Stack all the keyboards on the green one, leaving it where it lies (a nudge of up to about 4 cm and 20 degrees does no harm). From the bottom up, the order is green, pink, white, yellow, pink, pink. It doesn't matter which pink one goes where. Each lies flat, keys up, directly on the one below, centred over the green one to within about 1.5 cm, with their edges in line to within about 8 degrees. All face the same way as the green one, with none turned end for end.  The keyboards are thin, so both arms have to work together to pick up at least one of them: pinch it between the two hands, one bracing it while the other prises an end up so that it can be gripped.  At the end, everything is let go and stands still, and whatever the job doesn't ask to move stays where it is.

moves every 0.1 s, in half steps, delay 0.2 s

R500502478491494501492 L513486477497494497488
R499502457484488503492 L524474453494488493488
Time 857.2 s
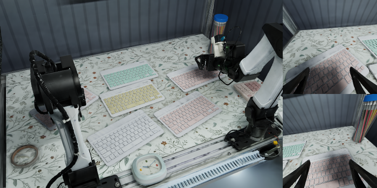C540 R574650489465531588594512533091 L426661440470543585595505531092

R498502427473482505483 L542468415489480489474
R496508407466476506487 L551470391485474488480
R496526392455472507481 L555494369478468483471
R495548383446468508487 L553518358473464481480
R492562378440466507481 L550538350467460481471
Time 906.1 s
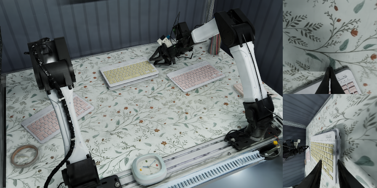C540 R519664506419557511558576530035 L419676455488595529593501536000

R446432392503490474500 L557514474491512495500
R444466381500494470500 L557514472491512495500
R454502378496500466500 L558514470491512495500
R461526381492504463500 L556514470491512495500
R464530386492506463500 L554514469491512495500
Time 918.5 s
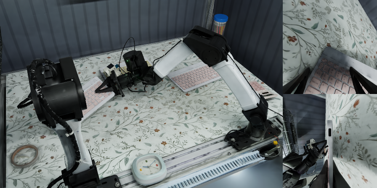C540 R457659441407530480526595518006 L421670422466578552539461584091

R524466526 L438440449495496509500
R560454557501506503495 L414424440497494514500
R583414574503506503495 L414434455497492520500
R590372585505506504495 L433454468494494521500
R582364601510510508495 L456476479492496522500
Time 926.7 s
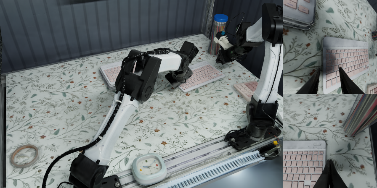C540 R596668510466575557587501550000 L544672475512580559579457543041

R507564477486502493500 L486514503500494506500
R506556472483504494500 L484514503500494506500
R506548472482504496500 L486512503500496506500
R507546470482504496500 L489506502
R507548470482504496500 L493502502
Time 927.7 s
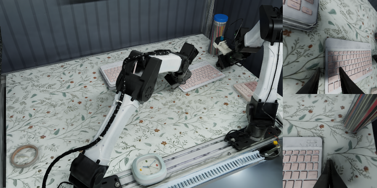C540 R598675509470577556587499549000 L542673476509580560580458544041

R499508491 L496502499
R499508491 L496502499
R501508492
R501508492
R501508492
R499508491
R499508491
R499508491
R499506491
R498506493
R500506494
R500506494
R500506494
R498506495
R498506495
R500506494
R500506494
R500504494
R498506495
R490504488 L504510501
R481502482 L509518505
R472502477496498500500 L514518507
R465502474 L517518511
R459502474 L522518510
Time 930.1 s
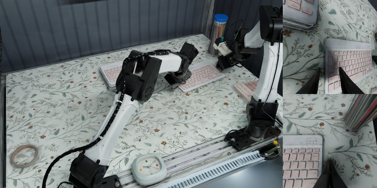C540 R598675507471577556587497549000 L542673476508580559580459544041

R455502472497498503500 L524518509
R463502480496496505500 L528506506507502488500
R469502486495496507500 L532494506512502474500
R468502488495494509500 L538482508519504460500
R468502488495494509500 L544470512522504453500
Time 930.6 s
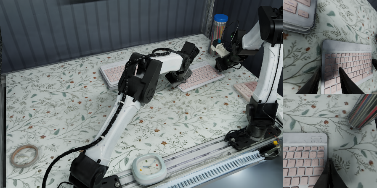C540 R595675505474578557588495547000 L543673478508579561579458544041

R468502488495494509500 L549460516526506448500
R468502488495494509500 L555450518527506446500
R468502488495494509500 L559440520530508443500
R468502488495494509500 L563430521533508440500
R468502488495494509500 L563420519536510437500
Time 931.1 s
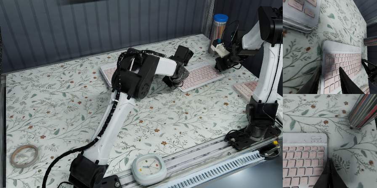C540 R595675505474578557588495547000 L542672478520569569567439542041

R468502488495492509500 L565412516540512434500
R468502488495492509500 L568404513542514433500
R468502488495492509500 L570396513544514433500
R468502488495492509500 L570392511544516433491
R468502488495492509500 L570388507547516432492
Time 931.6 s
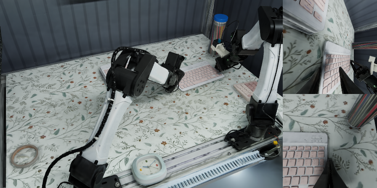C540 R595675505475578557589495546000 L540671480531556577550422537041

R468502488497490509500 L574388506543518443491
R468502488497490509500 L576388507541520453495
R468502488497490509500 L578388508536520460500
R468502488497490509500 L581386505535522464500
R470502489497490509500 L583390501533522468500
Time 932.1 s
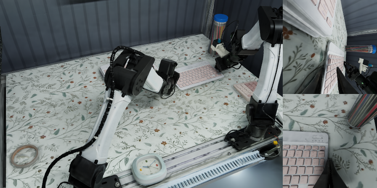C540 R595675505475578557589495546000 L538672480535546582537413533029

R470502489497490509500 L584392499533524470500
R468502488497490509500 L584394497533524470500
R468502488497490509500 L582394498533524470500
R468502488497490509500 L580398498533524470472
R468502488497490509500 L579402495532524471472
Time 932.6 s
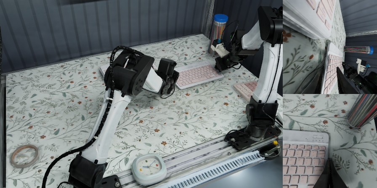C540 R595675505475578557589495546000 L538671481535545582536412532029

R477500493497490509500 L583398495533524470489
R487500500496490511500 L584396493532524471495
R498484506496490511500 L584388493530524471495
R510470512497490509500 L584380493530524471495
R534452530499490508500 L582332492530524471495
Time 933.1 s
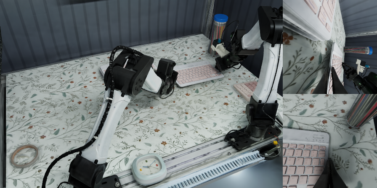C540 R596675505475579556589496546000 L537671481535544583536412532007

R552432549505490508500 L577286495529522473495
R542432554512490507500 L571288499531520473495
R528434557523492502500 L559300507533516474495
R517444551526494499500 L544332514533510474495
R515448552527494497500 L530364516530506477495
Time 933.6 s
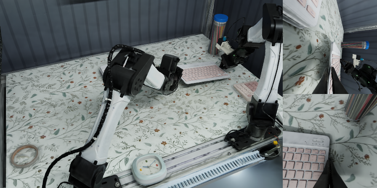C540 R602673503470584544588507547000 L544661478543543580535411529006

R513446556529496498500 L529370515527506478496
R514444561530496499500 L530368518530506477496
R512448558529498498500 L528374517529506479496
R510456548526498499500 L525390514527504480496
R510468536520500497500 L518420509521504484496
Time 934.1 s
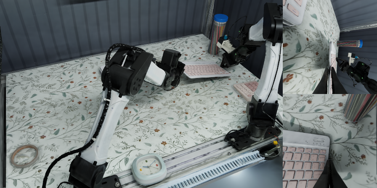C540 R601671505468583546586506550000 L545655479545539580533409525005

R511480523514502497500 L513454505515502489496
R509486516510502497500 L505480504508500495496
R507490511505502498500 L501494503
R505492504 L499500502
R504496501 L499504502
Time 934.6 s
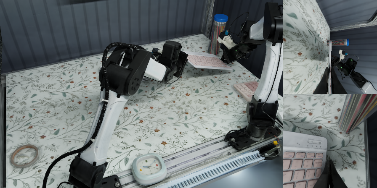C540 R602667510468579553586501551000 L548645480549528582527405516005

L497506501
L497508501
L497508501
L497508501
L497508501
L497508501
L497508501
L478494502
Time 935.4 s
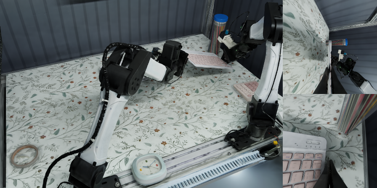C540 R602667510468579553586501550000 L548644480549527583526405515004

L456480503498500499497
L419472504
L385468506498502499497
L360472508
L358482509500504500497
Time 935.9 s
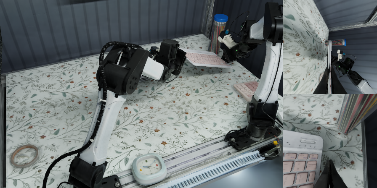C540 R602667510469579553586500550000 L542640480551526582525404515004

R509494459 L367498502499506502497
R518488417 L381508494499512504497
R521496399 L386512490499514504497
R515508409 L387510488499514504497
R499518446499494502500 L385508489499514502497
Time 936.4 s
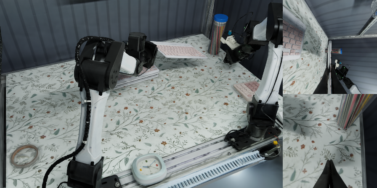C540 R606664501471579555588499548000 L513636485549524584522404515004

R490524471497492503500 L385506489499514502497
R489516489499492504500 L385510489499514502497
R489510496500494504500 L386516485499514502497
R489510496500494504500 L389524484497514501497
R491510495 L390532485497516501497
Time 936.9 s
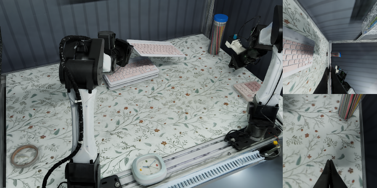C540 R607665494471579554587499549000 L487635487550522584520403513004

R491512495 L414544485496516500497
R495512496 L434556488493516502497
R498508499 L471558491491514501497
R500506500 L495556492489512500497
R501508498 L505550491489510500497
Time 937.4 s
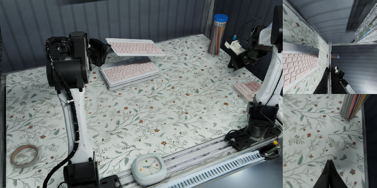C540 R606665494468578554586500551000 L467635487552519583520403509004

R501508498 L505546491489508500497
R501508498 L503546493489508500497
R501504498 L502546494489506500497
L502544494489506500497
L502532494491504501497
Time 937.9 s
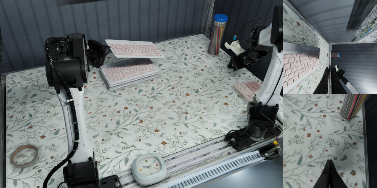C540 R606666494468578554586500551000 L468637486555519581521403509004

L501518496494502500497
L499508497
L499504497
L498504499
hold
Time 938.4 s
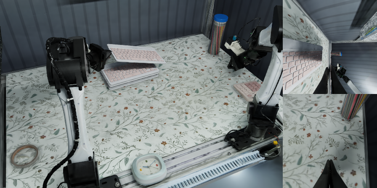C540 R606666494468578554586500551000 L468641486557522579521403512004

hold
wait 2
L509526505504494495497
L519550511510488491497
L518566509510490491497
L514572503505490493497
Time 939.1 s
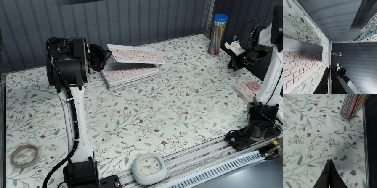C540 R606666494468578554586500551000 L468642486556520581520403510004

L508546501506494496497
L499518504510494497497
L497512503509494499497
L498514499504494500497
L501510498504494500497
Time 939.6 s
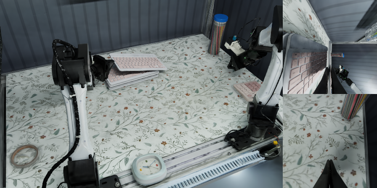C540 R606666494468578553586501551000 L470654487555518582517402510004

L501510498
L499510497
L501510496
L501512496497496503515
L501514496495496509515
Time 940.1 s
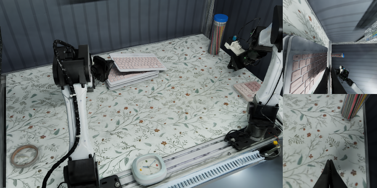C540 R606666494468578553586501551000 L470655487554517582517402509005

L502520494488496521524
L502526494483498534513
L500532494478498543511
L495528496478498547505
L481528489478498547500
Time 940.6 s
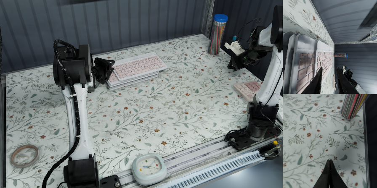C540 R606666494468578553586501551000 L471659487552528581529405514033

L467536479476496547500
L437534462477496538500
L416524450480498531500
L404508447484498526500
L409500447485498522500
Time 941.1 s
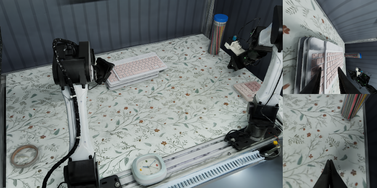C540 R606666494468578553586501551000 L462662485543545578549415522034

L447464435486502514500
L481432425486506508500
L491424394488508504500
L484430372490506503500
L479472368487504501500
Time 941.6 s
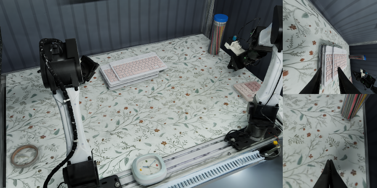C540 R606666494468578553586501551000 L451649475538548579555419523034

L482506382485504499500
L498524420485506499500
L509528448485506499500
L512520468487506500500
L510514474490504498500
